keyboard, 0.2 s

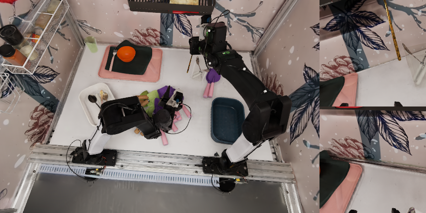R 163 548 613, -25 45 86, 97 14 21, 31. L 72 686 439, 22 -9 97, 94 30 -18, 40. Camera 843, 1 89 45, 100 -1 0

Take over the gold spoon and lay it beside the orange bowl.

R> a14 f15 s10 k6 e3 j2 x31 L> x1
